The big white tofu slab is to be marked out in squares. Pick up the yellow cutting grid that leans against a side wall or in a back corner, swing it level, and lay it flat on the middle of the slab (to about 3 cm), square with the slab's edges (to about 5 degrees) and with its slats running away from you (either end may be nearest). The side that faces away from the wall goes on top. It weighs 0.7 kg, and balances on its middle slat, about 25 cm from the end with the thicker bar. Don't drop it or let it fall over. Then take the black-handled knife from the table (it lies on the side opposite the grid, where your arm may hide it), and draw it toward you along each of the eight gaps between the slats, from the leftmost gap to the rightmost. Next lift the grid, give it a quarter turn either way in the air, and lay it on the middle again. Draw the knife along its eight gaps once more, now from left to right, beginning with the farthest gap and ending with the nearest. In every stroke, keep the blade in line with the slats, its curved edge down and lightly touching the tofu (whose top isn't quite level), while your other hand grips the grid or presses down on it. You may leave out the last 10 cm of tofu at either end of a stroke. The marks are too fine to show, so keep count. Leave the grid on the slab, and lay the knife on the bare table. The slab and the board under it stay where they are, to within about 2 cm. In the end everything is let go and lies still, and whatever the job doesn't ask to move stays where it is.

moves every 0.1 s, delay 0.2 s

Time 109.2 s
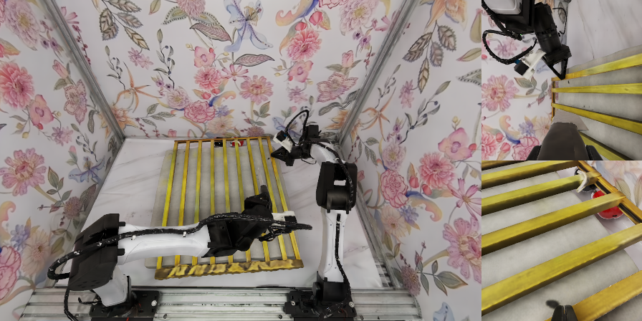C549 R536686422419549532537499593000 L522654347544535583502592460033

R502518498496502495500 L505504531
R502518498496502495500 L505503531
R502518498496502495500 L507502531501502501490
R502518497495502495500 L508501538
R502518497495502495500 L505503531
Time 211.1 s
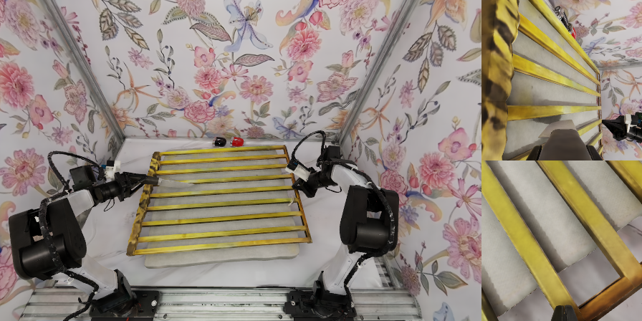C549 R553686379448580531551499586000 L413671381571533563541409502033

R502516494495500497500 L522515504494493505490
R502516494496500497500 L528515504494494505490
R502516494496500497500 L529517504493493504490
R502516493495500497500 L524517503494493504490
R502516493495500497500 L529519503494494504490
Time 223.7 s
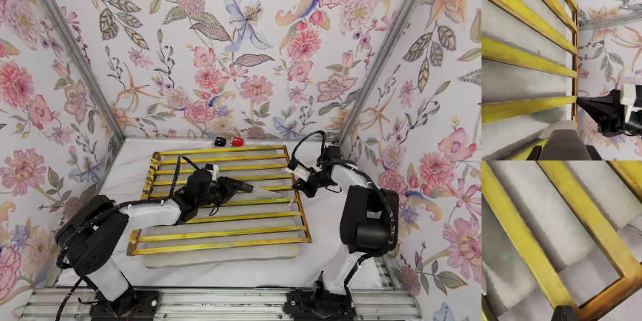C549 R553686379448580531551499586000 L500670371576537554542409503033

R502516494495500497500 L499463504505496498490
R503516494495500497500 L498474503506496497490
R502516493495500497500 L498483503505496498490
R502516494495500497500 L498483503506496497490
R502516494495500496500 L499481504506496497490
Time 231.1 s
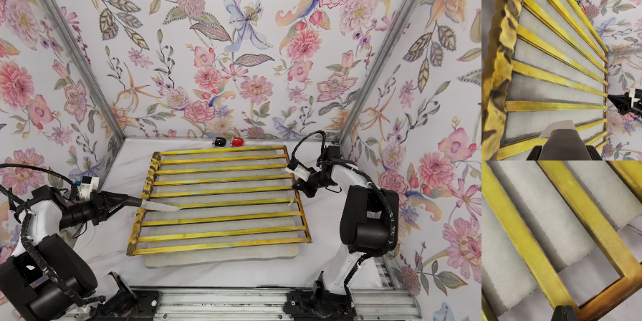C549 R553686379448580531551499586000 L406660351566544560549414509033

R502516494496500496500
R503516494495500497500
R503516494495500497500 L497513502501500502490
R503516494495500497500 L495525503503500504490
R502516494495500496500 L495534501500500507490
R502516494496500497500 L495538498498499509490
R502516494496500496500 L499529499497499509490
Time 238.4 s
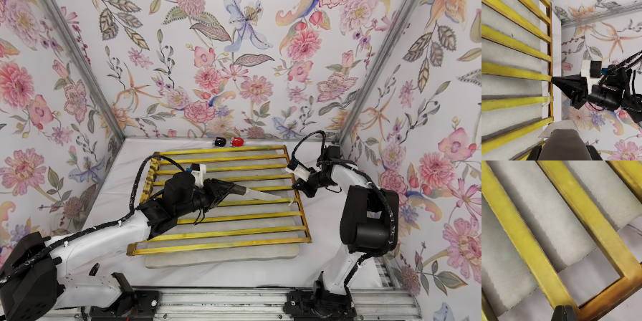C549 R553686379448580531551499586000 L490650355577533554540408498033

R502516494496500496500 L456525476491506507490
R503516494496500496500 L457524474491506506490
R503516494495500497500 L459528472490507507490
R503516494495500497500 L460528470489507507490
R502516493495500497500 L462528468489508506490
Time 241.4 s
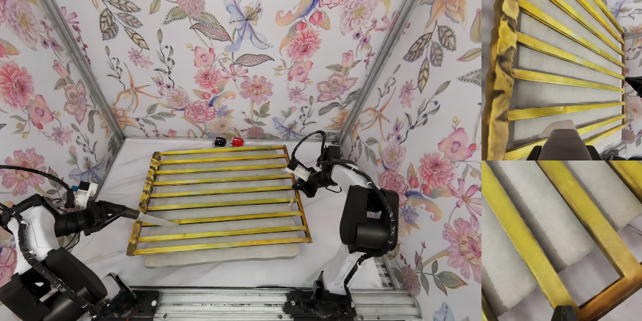C549 R553686379448580531551499586000 L407659340562554556563422506032

R502516494496500496500 L505499494494497487490
R502516494496500496500 L508499493494498487490
R502516494495500496500 L509499493494498487490
R503516494495500497500 L510499493494499487490
R503516494495500497500 L510499493494499487490
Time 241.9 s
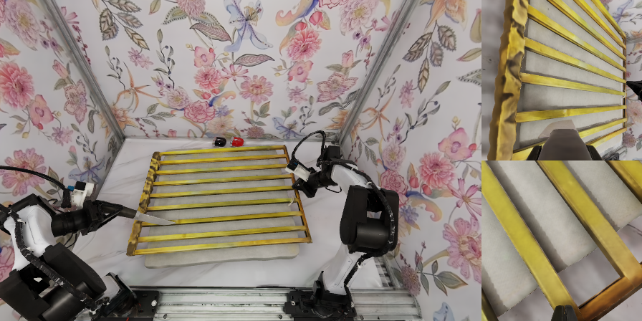C549 R553686379448580531551499586000 L405659341561555557562422507032

R503516494495500496500 L510499493494499487490
R502516494496500496500 L510498493494499488490
R502516494496500496500 L510497494496499489490
R503516494495500497500 L509496495497499491490
R503516494495500497500 L508497496498499493490
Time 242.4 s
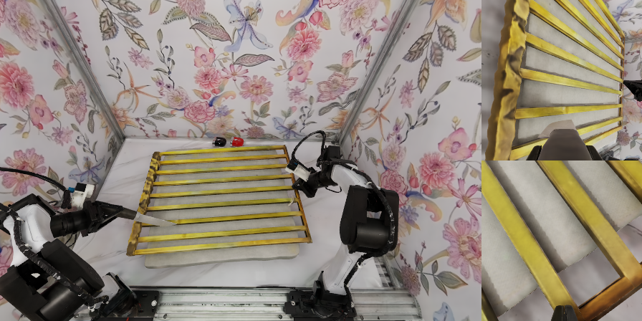C549 R553686379448580531551499586000 L405659340563554556559420510032

R502516493495500496500 L506499497498499495490
R502516494496500496500 L504500498499500497490
R502516494495500496500 L502501499
R503516493495500497500
R503516493495500497500
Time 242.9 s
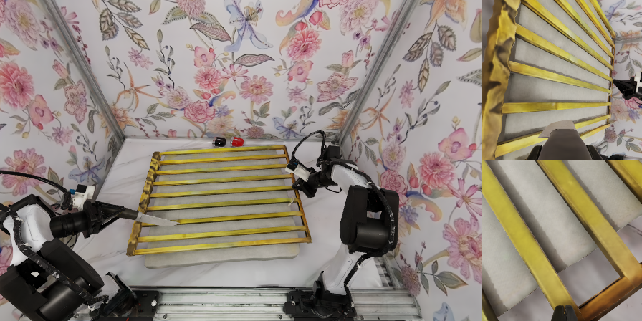C549 R553686379448580531551499586000 L407658339566550555553416512032

R503516494495500496500
R502516494495500496500
R502516494496500496500
R503516494496500496500
R503516494495500497500 L497513502502500502490
R503516494495500497500 L495526504503500503490
R502516493495500496500 L494532503503500506490
R502516494495500496500 L492529503503501510490
R502516494495500496500 L496519504502500509490
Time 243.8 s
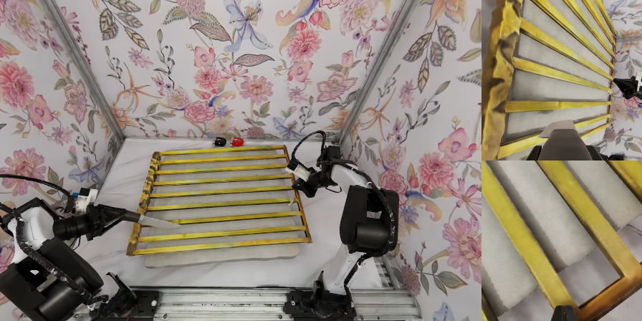C549 R553686379448580531551499586000 L408663339567550555552416513032

R503516494496500496500 L502512504501500508490
R503516494496500496500 L511510504500500507490
R503516494495500497500 L517509505501501507490
R503516493495500497500 L518510505500500507490
R503516493495500496500 L516511506498499507490
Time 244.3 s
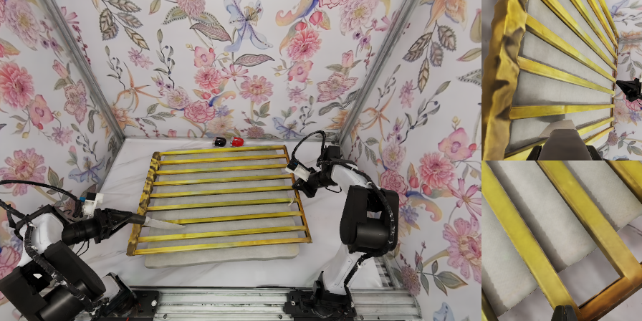C549 R553686379448580531551499586000 L412667339567548556551415511032

R502516494495500496500 L513512506497497507490
R502516494495500496500 L510513507497496508490
R503516494496500496500 L508513508497495508490
R503516494496500496500 L507513510498494508490
R503516494495500496500 L507512511498493508490
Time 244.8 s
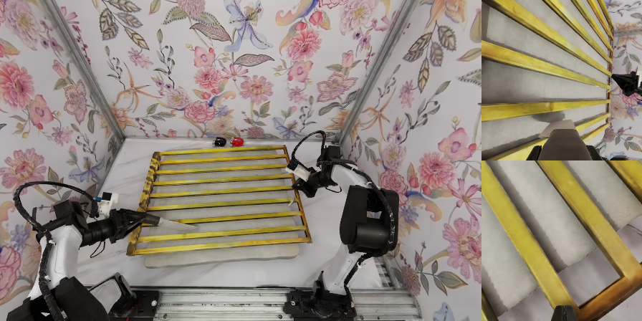C549 R553686379448580531551499586000 L424668339570546555550414509032

R502516493495500496500 L507511512499492508490
R503516494495500497500 L507510514500492507490
R503516494495500497500 L506509515500491507490
R503516494495500496500 L506509516500490506490
R502516494496500496500 L507508517501489506490
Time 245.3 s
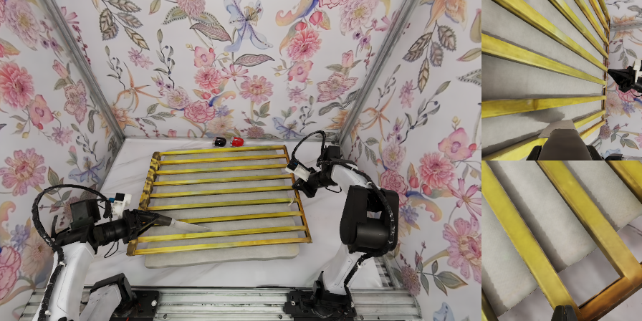C549 R553686379448580531551499586000 L432669339572545553548413509032

R502516494496500496500 L509508517502489506490
R503516494495500497500 L510508517502489506490
R503516494495500496500 L511510518501488506490
R503516494495500496500 L512512518500488506490
R502516494496500496500 L513512518501488505490
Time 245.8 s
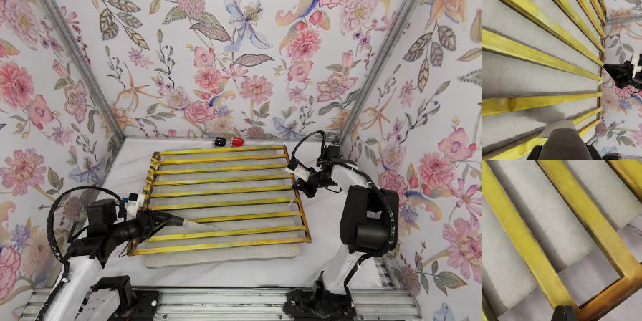C549 R553686379448580531551499586000 L444669339575543551546411508032

R503516494496500496500 L513512518501488505490
R503516494495500496500 L515511518502488505490
R503516494495500496500 L517509519503488505490
R502516493495500497500 L518505519504489504490
R503516494496500496500 L519502519505489503490
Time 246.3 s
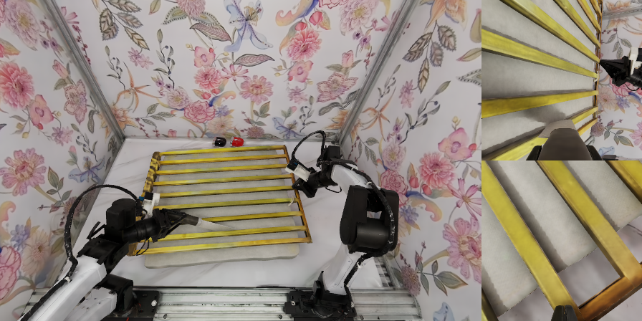C549 R553686379448580531551499586000 L455670339576542550545411507032

R503516494496500496500 L520500519505489502490
R503516494495500497500 L522499518506489502490
R503516494495500497500 L524499518505489501490
R503516494495500497500 L525499517505489502490
R502516494496500497500 L526500517504489502490
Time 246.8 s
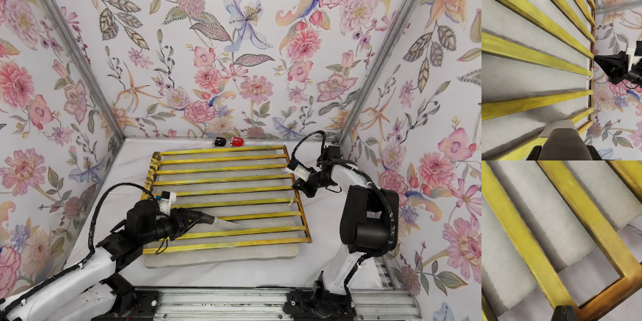C549 R553686379448580531551499586000 L469670340577540550544410504032

R502516494496500497500 L526500516504490502490
R502516494495500497500 L525502515503490502490
R503516494495500496500 L526503513503490502490
R503516494495500496500 L526504512503491503490
R503516494495500496500 L526507511502491504490
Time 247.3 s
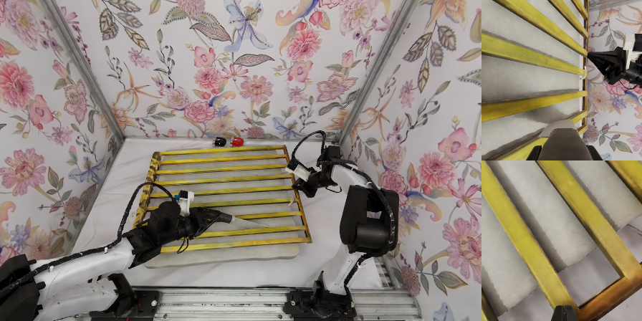C549 R553686379448579531551499586000 L482670341577539551543410503032

R503515494496500497500 L527508510502491504490
R503515494496500497500 L528510509501492505490
R503515494496500497500 L523511508501493505490
R503516494495500496500 L517513507501493506490
R503516494495500496500 L509506505501494505490
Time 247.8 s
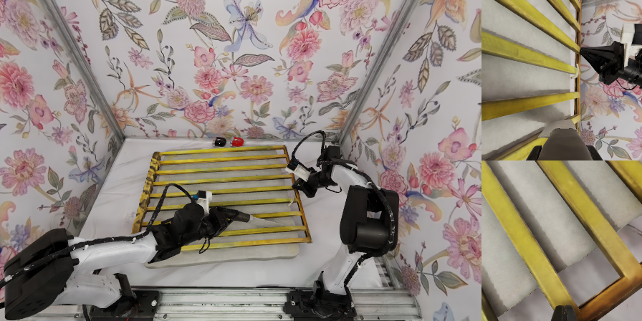C549 R553686379448579531551499586000 L499670342577537551542409503032

R503516494495500496500 L505499504502496504490
R503515494496500497500 L502477507503495502490
R503515494496500497500 L502455510504495500490
R503516494496500497500 L501456509504495500490
R503516494495500496500 L500461508506495497490
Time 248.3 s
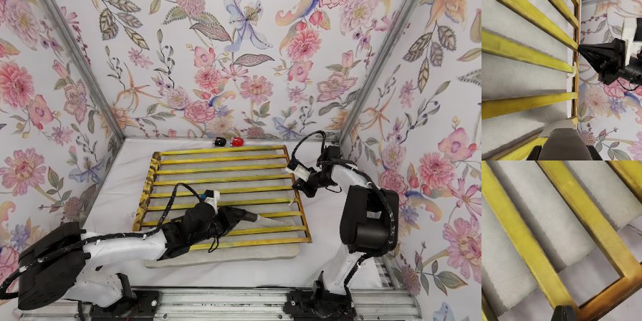C549 R553686379448579531551499586000 L502669342576540551544410504032

R503516494495500496500 L500468508507495495490
R503516494495500497500 L501471509507495494490
R503516494496500497500 L503469510508495493490
R503515494496500497500 L503467510508495492490
R503516494496500496500 L504467509508496492490
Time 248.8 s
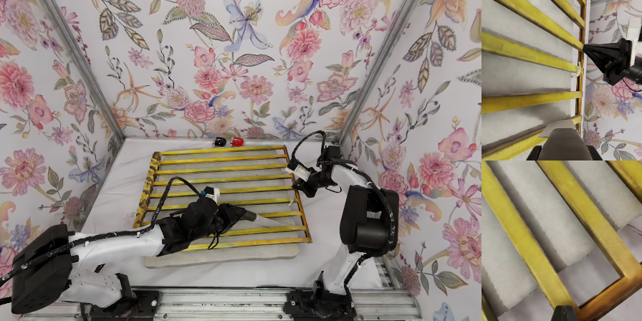C549 R553686379448579531551499586000 L501667342573546550550413506032

R503516494495500496500 L504470509507496492490
R503516493495500496500 L503478507506497494490
R503516494495500497500 L502488505504498496490
R503515494496500497500 L501496502
R503516494496500497500
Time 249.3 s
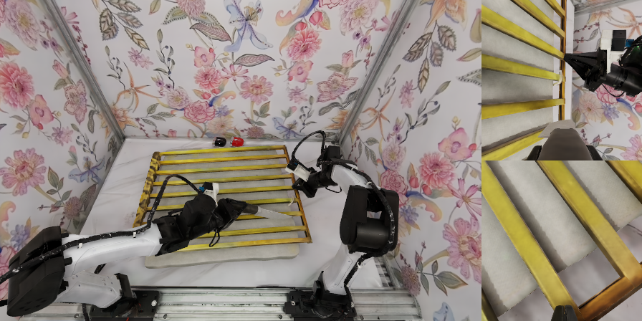C549 R553686379448579531551499586000 L502659344574537556544410502032

R503516494496500496500
R502516494495500496500 L500503499
R503516494495500496500 L500503499
R503516494495500497500 L500504499
R504515494496501497500 L500504499
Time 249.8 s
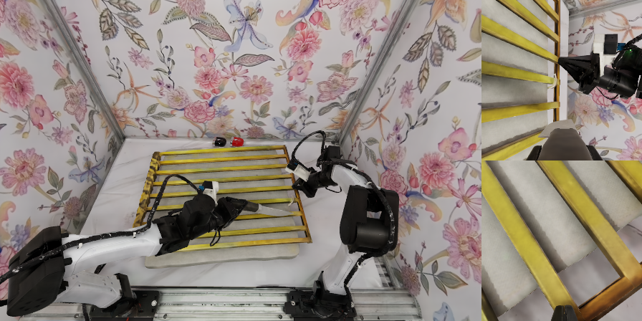C549 R553686379448579531551499586000 L502658344574536557542409501032

R503515494496500497500 L500504499
R503516494495500496500 L500504499
R502516494495500496500 L500504499
R503516494495500496500 L500504499
R504515494496501497500 L500504499
R504515494496501497500 L500503499
R503516494495500497500 L500503499
R502516494495500496500 L500503499
R503516494495500496500 L491507494497503503490
R503516494496500496500 L482510489495505506490
R504515494496501497500 L469507485495506506490
R503515494496500497500 L458502485495506506490
R503516494495500497500 L457500487496505505490
R503516494495500496500 L457503485495505506490
R503516494495500496500 L458509482494505506490
R503516494496500496500 L455512480493505507490
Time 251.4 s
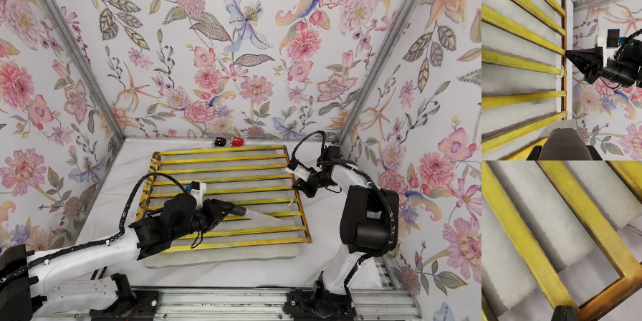C549 R553686379448579532551499586000 L489655340577539551545411500032

R503515494496500497500 L465513483494504506490
R503515494496500497500 L467512481493505505490
R503516494495500497500 L466512478493506505490
R503516494495500496500 L458511475492506505490
R503516494495500496500 L468509478493505505490
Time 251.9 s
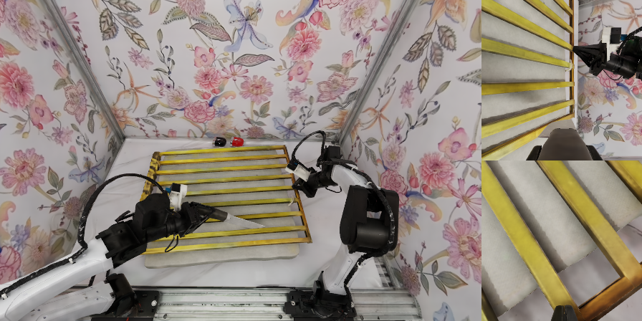C549 R553686379448579532551499586000 L476655336577541548547412501032

R503516494495500496500 L470509477493506505490
R503515494496500496500 L468510475492506505490
R503515494496500497500 L460506475493505504490
R503515494496500497500 L472502478495505502490
R503515494495500497500 L474498477494506501490
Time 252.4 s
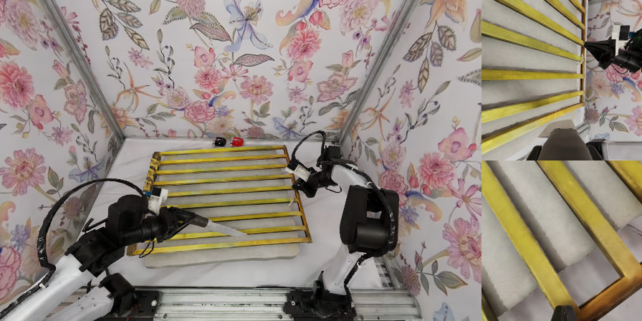C549 R553686379448579532551499586000 L461655331576545546549413504032

R503516494495500496500 L472495479493507501490
R503516494495500496500 L475495482494505500490
R503515494496500496500 L475493482496505501490
R504515494496500496500 L477496480495506501490
R503515494496500497500 L469496485494502502490
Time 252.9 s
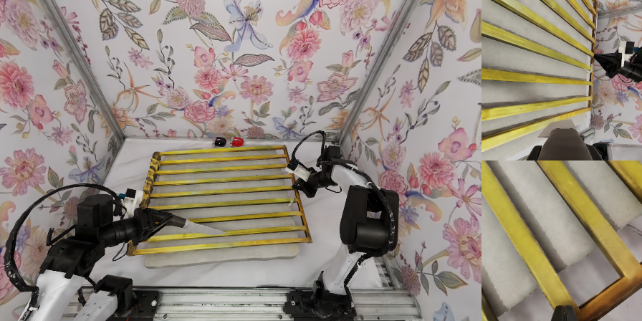C549 R553686379448579532551499586000 L446653329573548548552415506032

R503516494495500497500 L468497486494502503490
R503516494495500497500 L472502482492505504490
R503516494495500496500 L472504481491506505490
R503516494496500496500 L487502480493507502490
R503515494496500496500 L490500481494507501490
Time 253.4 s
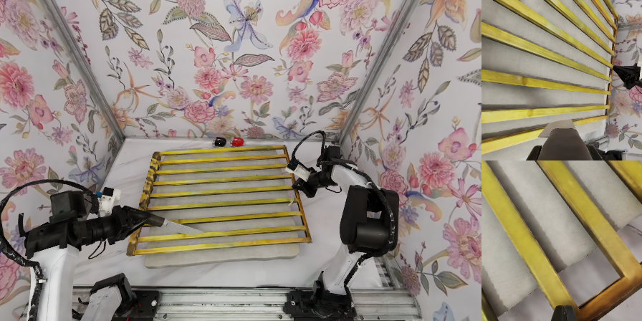C549 R553686379448579532551499586000 L429654331563558552560421516032

R503516494496500496500 L490499483493505500490
R503515494495500497500 L484497487492502500490
R503515494495500497500 L486498490492501498490
R503516494495500497500 L493498488492501497490
R503515494496500496500 L498496489494500496490
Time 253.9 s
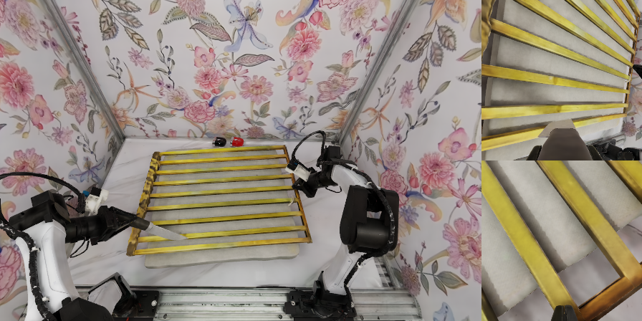C549 R553686379448579532551499586000 L417656331558566548567428518032

R503515495496500496500 L500493491495499495490
R503516494496500496500 L501492494495498494490
R503516494495500496500 L501493495495497493490
R504516494495501497500 L501493495495496493490
R504515494495501497500 L500493495496496493490
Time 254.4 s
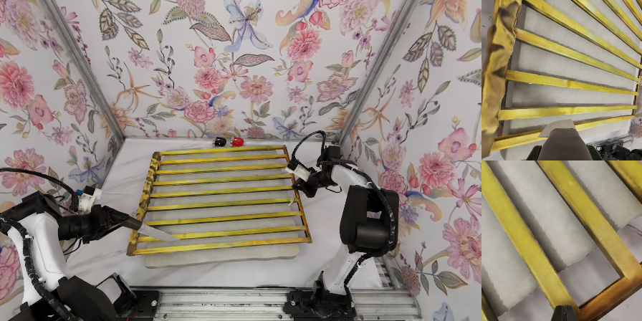C549 R553686379448579532551499586000 L413656331556568547569430519032

R503515494496500497500 L501493496496496493490
R502516494495500496500 L504493495496497493490
R503516494495500496500 L506493494496498493490
R503516494495500496500 L507493494496498493490
R504515494496501497500 L507493494496498492490
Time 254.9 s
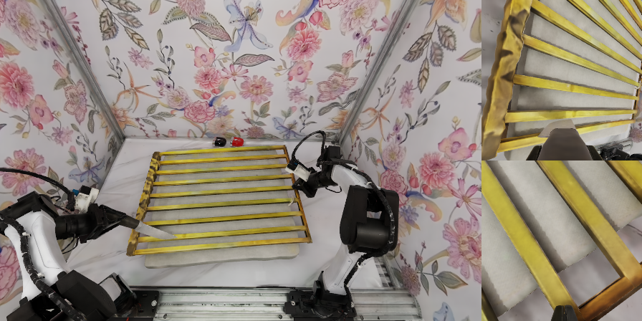C549 R553686379448579532551499586000 L411656332555568548568430521032

R503515494496500497500 L507493494496498492490
R503515494496500497500 L508493494496498492490
R503516494495500496500 L509494493496499493490
R503516494495500496500 L509495494497499493490
R503516494495500496500 L508496495497499494490
R503515494496500497500 L506496497498500495490
R503515494496500497500 L504497499499500497490
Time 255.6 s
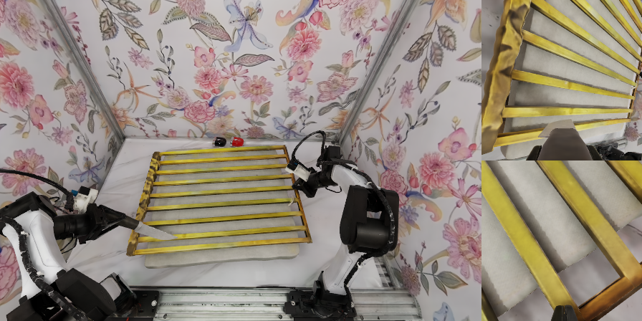C549 R553686379448579532551499586000 L411656331556568547566429524032

R503515494496500497500 L502498500
R503516494495500496500
R503516494495500496500
R503516494495500496500
R503515494496500496500
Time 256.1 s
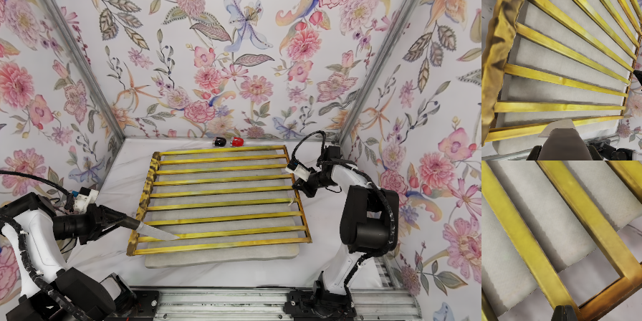C549 R553686379448579532551499586000 L412655330558567546563427525032

R503515494496500497500 L499512502502500502490
R503515494496500497500 L497523504504499504490
R503516494495501497500 L496530504503500505490
R503516494495500496500 L495531503502500506490
R503516494495500496500 L500522504502500504490
R503516494495500496500 L508516502502500502490
R504515494496501497500 L518512501503500499490
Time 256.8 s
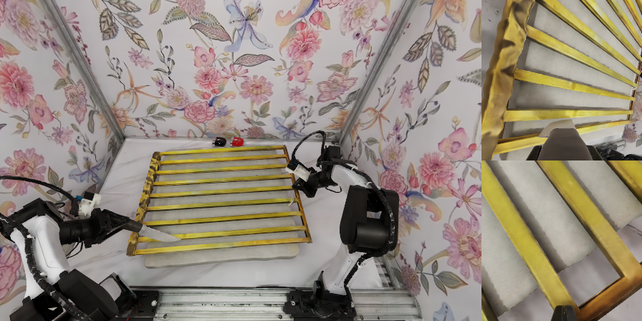C549 R553686379448579532551499586000 L412662331557567549564427524032

R504515494496501497500 L524512501504500498490
R503515494496500497500 L525513501503499497490
R502516494495500496500 L523513502502499497490
R503516493495500496500 L518515504501497499490
R503516494495500496500 L514516505500496500490
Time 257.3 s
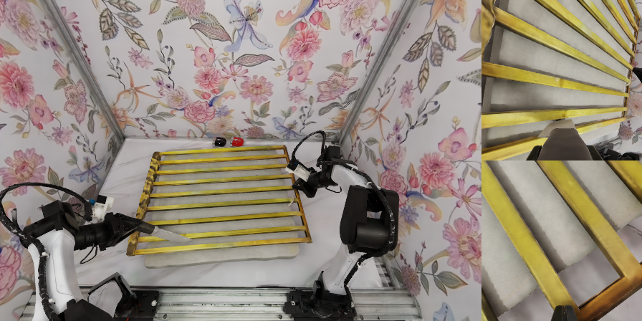C549 R553686379448579532551499586000 L422663330561561550561423518032

R504515494495501497500 L511516506500494501490
R503515494496500497500 L508516508500493502490
R503515494496500497500 L508515510500492502490
R503516494496500496500 L507514511501492502490
R503516494495500496500 L506514513501491502490
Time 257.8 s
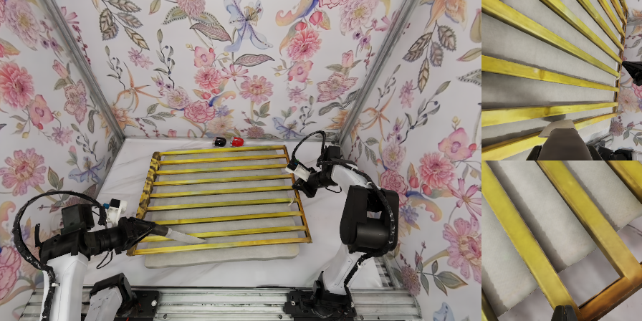C549 R553686379448579532551499586000 L432665329566555551557419515032

R503516494495500496500 L505514514502490502490
R503516494495500496500 L507514515502490502490
R503515494496500497500 L507514516503490502490
R503515494496501497500 L509514517503490502490
R503515494496500497500 L509513517504489502490
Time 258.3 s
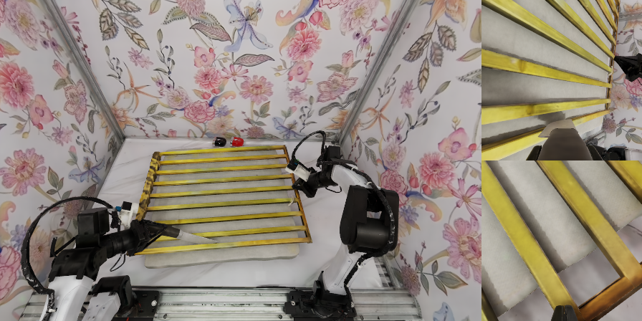C549 R553686379448579532551499586000 L441667328569551551553416513032

R503516494495500496500 L511513518504489502490
R503516494495500496500 L512515519503489502490
R503516494495500496500 L513514519503489502490
R504515494496501496500 L514513519504490502490
R504515494496501497500 L516511519505490501490
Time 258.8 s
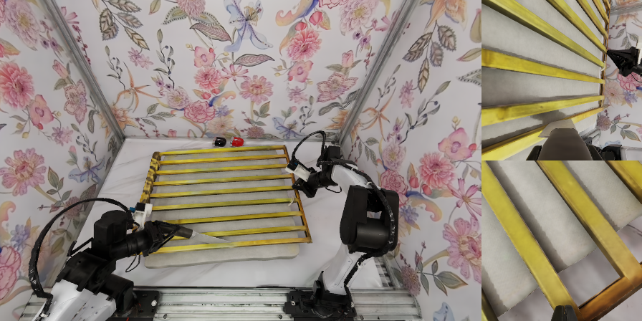C549 R553686379448579532551499586000 L452668328573547550549413509032

R503515494495500497500 L518510518506490500490
R503515494495500497500 L520509517506491500490
R503516494495500496500 L522507516507491500490
R503515494496500496500 L523504516507491499490
R503515495496500496500 L525501515507492498490
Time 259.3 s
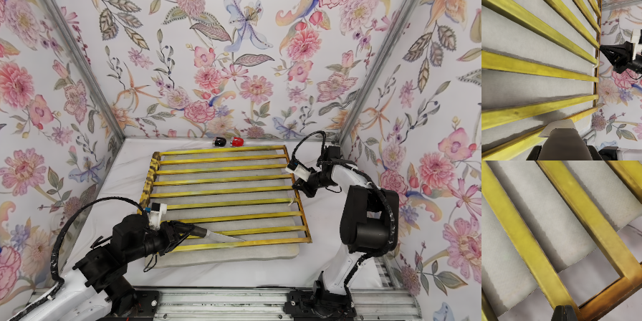C549 R553686379448579532551499586000 L462669329575544550547412506032

R503515494496500496500 L525501515507492498490
R503515494495500496500 L526501514506493498490
R503515494495501497500 L526501513506493499490
R504515494495501497500 L526502512505493500490
R504515494496500497500 L526503511505493500490
